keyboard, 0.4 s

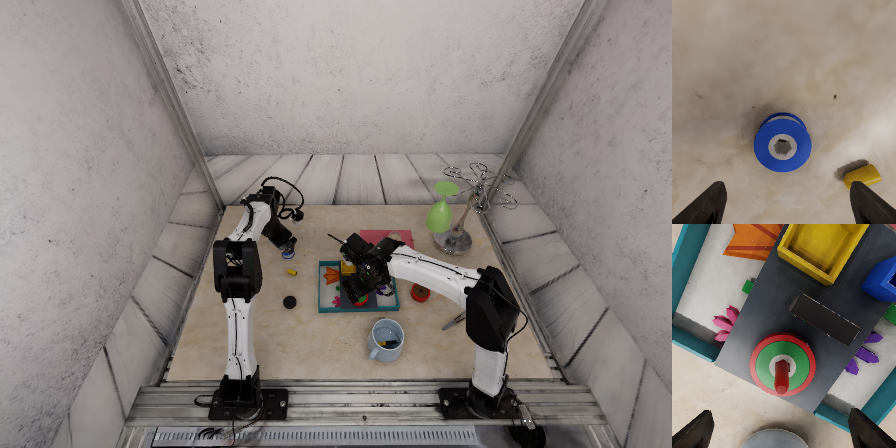R 82 779 431, -11 98 18, 85 0 53, 89. L -190 811 632, 15 98 15, 71 0 -71, 78. Camera 886, 0 74 67, 100 0 0

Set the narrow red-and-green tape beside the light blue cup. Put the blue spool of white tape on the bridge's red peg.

R> a3 f18 w4 L> d2 f18 w4
